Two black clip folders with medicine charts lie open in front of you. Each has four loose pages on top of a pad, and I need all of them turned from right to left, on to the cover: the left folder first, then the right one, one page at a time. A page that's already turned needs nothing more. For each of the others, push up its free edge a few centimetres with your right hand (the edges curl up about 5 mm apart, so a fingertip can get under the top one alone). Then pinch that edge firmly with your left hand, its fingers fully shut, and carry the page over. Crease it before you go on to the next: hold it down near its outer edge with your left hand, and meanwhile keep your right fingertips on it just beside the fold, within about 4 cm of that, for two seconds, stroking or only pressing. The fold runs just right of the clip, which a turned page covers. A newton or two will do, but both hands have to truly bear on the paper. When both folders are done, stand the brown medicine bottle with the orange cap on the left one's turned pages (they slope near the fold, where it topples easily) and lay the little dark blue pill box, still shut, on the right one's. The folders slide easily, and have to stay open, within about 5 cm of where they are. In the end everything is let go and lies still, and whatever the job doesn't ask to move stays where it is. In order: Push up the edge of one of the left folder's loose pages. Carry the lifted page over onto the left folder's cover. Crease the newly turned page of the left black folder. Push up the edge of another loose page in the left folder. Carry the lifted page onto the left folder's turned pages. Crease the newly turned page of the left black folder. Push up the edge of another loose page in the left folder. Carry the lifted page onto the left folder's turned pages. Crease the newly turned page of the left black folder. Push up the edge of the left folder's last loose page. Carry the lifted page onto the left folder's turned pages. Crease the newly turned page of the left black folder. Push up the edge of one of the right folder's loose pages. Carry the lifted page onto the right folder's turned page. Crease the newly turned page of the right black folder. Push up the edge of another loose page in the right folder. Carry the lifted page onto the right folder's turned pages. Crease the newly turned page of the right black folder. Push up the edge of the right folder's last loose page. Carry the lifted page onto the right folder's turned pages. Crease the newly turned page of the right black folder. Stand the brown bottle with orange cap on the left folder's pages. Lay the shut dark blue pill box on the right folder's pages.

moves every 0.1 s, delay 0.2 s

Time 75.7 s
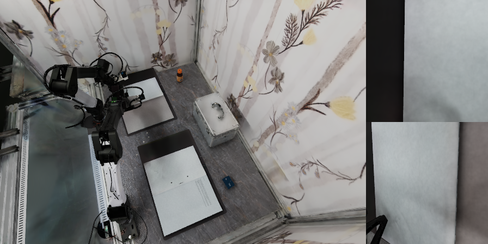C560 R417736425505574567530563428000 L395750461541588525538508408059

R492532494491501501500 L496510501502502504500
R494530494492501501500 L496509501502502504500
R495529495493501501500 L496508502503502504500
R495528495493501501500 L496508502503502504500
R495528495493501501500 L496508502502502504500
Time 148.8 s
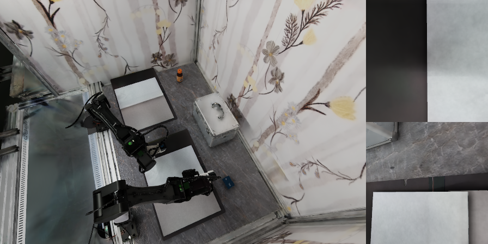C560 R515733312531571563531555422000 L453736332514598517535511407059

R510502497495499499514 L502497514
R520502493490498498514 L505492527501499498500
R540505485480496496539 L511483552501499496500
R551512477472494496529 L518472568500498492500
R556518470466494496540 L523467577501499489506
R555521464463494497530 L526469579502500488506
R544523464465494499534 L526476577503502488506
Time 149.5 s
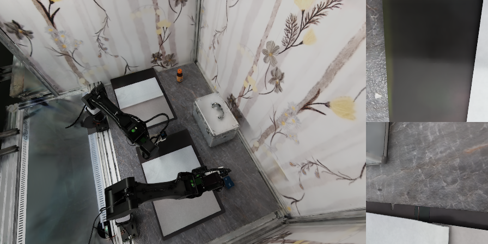C560 R530730311534578553538540417048 L454732350513597519540512409060

R535522466468495500519 L525482578503503490500
R521522471474496502516 L525485579504503490500
R513520475479497503508 L526486579504503489500
R505518481485498503500 L526489579504504489505
R500517486490499503500 L526492579504504489505
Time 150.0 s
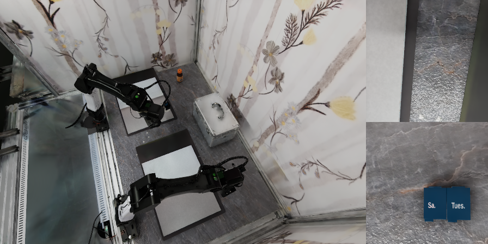C560 R550731302537589525545507411094 L463723388523595521547508412066

R497516489493500503500 L527494580504504489505
R498515492495500503500 L528496578504505489500
R498514493496500503500 L529496576503506489500
R498514493496500503500 L530497576503506488500
R498513494497500503500 L531500576503506488506
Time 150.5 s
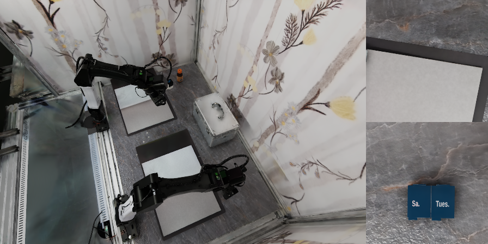C560 R550732300537591520546501411095 L469722424530592526553507415073

R498510495498500503500 L533505577503505489506
R499506497 L536509578503505490505
R499502498 L539506579503505488500
L537503569504506488500
L533502559504506489500
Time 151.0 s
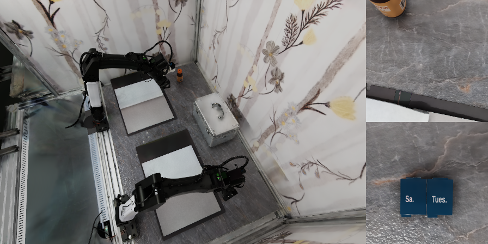C560 R550736299534592518546500411095 L474725454536589528556504417079

L529501541503506490500
L526501529503506492500
L521500517502505493500
L518498510502504495500
L515498506502503495500
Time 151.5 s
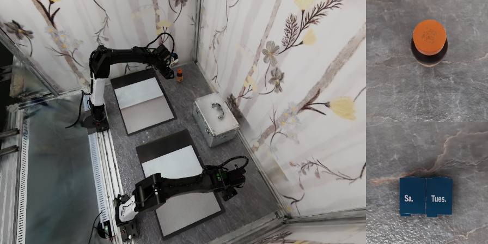C560 R550736299534592518546500411095 L480727474543585530555501417080

L514498506502503496500
L513499505502503496500
L513499505501503496500
L511500505501502497500
L508499504
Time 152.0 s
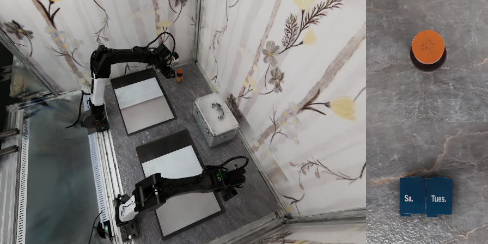C560 R550736299534592518546500411095 L482727474546584529553501415080

L504499503
L501499501
hold
hold
hold
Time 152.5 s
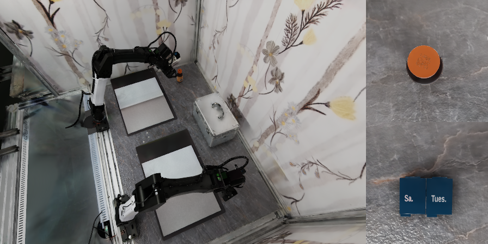C560 R550736299534592518546500411095 L484727475548583530552500415080

hold
R506506504 L505509505
R511512507500498499500 L512517510
R517525511 L521531516
R520537514 L526540519
R518538513 L524539517
R517533512 L522531515
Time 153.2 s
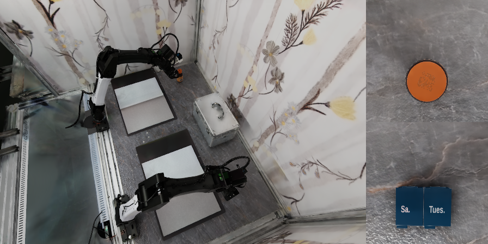C560 R553741299534593518546500411095 L489735479547583529553500415080

R513520511501498498500 L516518510
R512511511501498496500 L514509508502499497500
R509506509501499497500 L509503505
R506505508 L506502503
R504506507501499499476 L504501502500500499478
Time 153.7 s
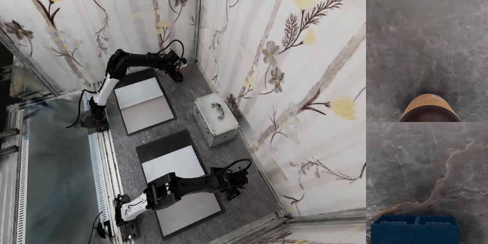C560 R557750301533593518546500411095 L495745483547583529553500415080

R502506507500499499476 L503501501500500500478
R502505507500499499487 L502501500500499500488
R502505506 L500502499
R501505506 L499504499
R501505505 L499504499
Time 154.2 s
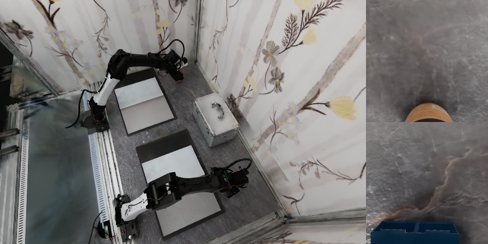C560 R558750301534592518546500411071 L496745484548582530553500415059

R501503503500499500475 L500503498499500500475
R501501501500500500475 L500503498499500500475
R501499499500500500487 L500502499500500500487
R500499499500500500491 L499502500500499501492
R500499499500500500491 L499502500500499501492
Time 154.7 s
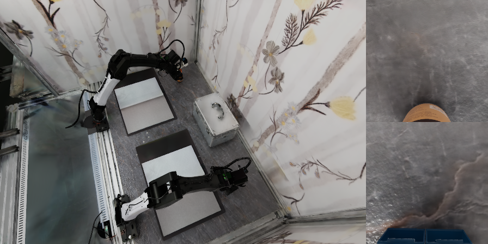C560 R558752303534592518547500412056 L496745484548583529552500415043

R500499499500500500491 L499502500500499501492
L498502500
L498502500
L498502500
L498502500
R500495500 L498497500
R500490500 L498492500
R500478500 L498479500
R498468500 L499467500
R497465500 L501460500
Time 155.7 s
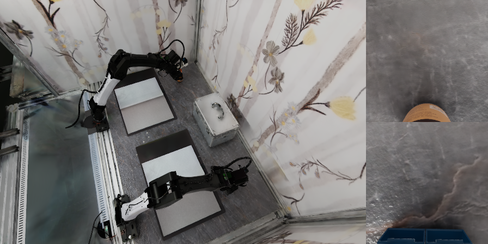C560 R559751303534592518547500412056 L496745484547583529553500415043

R495465499 L505456502501501497490
R494473498 L504464501502501496490
R494479498 L504472500502501496490
R495482499 L504477499502501496490
R497482499 L505476500502501495490
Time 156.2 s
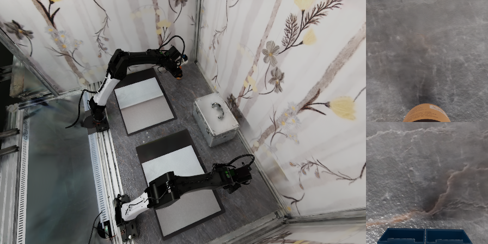C560 R559744303532593518547501412056 L495739484544585528554501416043

R498482500 L506475502502501495490
R500482500501500497490 L506474502502501494490
R501485500501500497490 L507474501502501494490
R500492500 L507476501502502494490
L506477501502501495490
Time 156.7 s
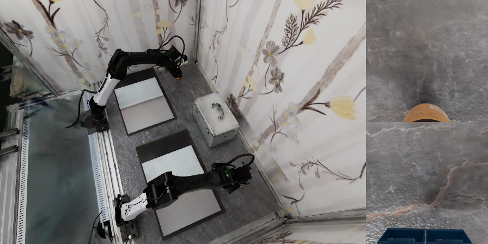C560 R558739303534592518547500412056 L494739483543586528554501416043

R499505500 L505479501503501495490
R499505500 L504484501502501496490
R499505500 L502493500
R499505500 L501503500
R499505499 L500508500
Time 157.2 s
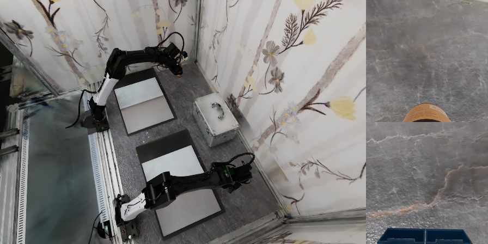C560 R559738303535592519547500412056 L496732484548582530553500415043

R499505500 L499508500
R499505500 L499508500
R499505500 L499509500
R499505499 L498509500
R499505500 L498509500
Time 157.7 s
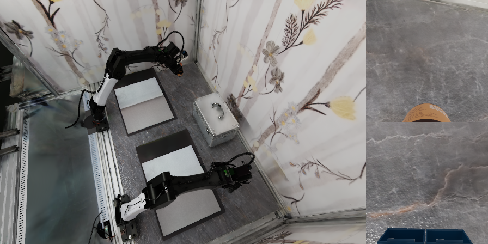C560 R559738303535592519547500412056 L497731484549582530553500415043

R499504500 L498509499
R499504500 L498508499
R500504500 L498507500
R500504500 L499506500
R500503500 L499505500
R500503500 L499505500
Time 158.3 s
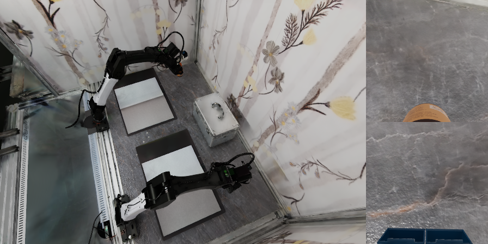C560 R558739303534592518547500412056 L496732484548582530553500415043

R500503500 L499505500
R500503500 L499505500
R500502500 L499505500
R500502500 L499504500
R500502500 L500502500
R500502500
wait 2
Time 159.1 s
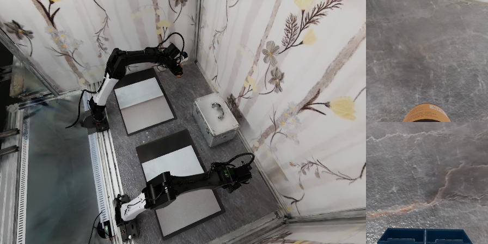C560 R558739303534592519547500412056 L496734484547583530553500415043

L500498500
hold
L500498500
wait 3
R488500505500497500490 L487498496500499500490
R476500509500495500490 L475498492500498500490
R455497517500490499490 L451496484500496500490
R444479527501486495490 L438479482503494496490
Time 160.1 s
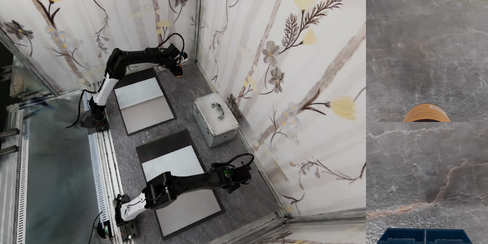C560 R555745303530594518548501412056 L492739482545585528553500415043

R441465534504483491490 L434466482505493492490
R445462536505482489490 L437461486507493490490
R445470533505483490490 L439469487508492490490
R442480531504483492490 L436480485506492493490
R439485530503483494490 L441491485505493495490
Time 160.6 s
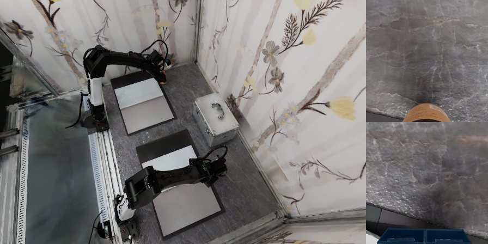C560 R526744314524594523565502424056 L462737471542586529558499419043

R438486531503484494490 L448496488504493496490
R447489528504486494490 L462499492505495496490
R455493524504488494490 L471501494504496496490
R469496518504492494490 L485503499504498496490
R477497515504495495490 L495504503504499497490
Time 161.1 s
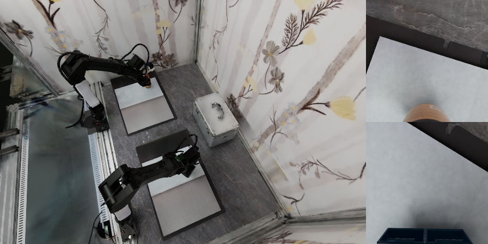C560 R498746325518594529582502442056 L440740464540585533565499424043

R491497510504499495490 L502503504504500497490
R501497507504501495490 L504504504504500497490
R507497504504502495490 L502507503503500498490
R507498503503502495490 L501509502
R505501502502502496490 L500506501
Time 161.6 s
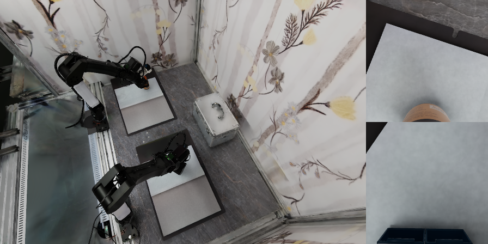C560 R492750328518593531585502447056 L438742464542583535566499424043

R504503501501502497490 L501502502
R503503499501502498490
R501502498
R501502498
R501502498
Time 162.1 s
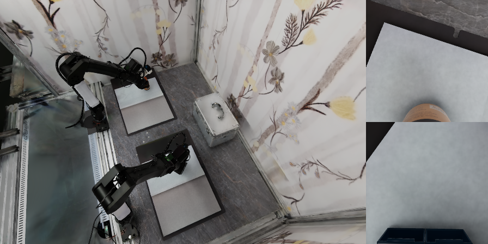C560 R493750329520592534585501447056 L439743465543583536565499424043

R501502498
R501502498
R501502498
R501502498
R501502498
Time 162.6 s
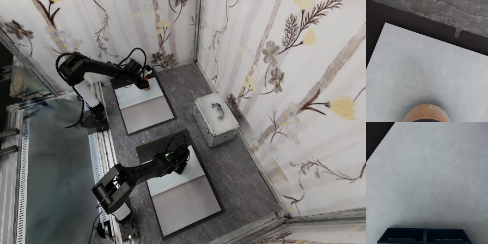C560 R493750329520592534585501447056 L438744465543583537566499425043

R501502498
R501502498
R501502498
R501502498
R501502498499502499514 L500500500500500500514
R501502498499502499511 L500500500500500500512
R501501498499502500527 L499500500500500500528
R501499498499502500519 L498501498499500501520
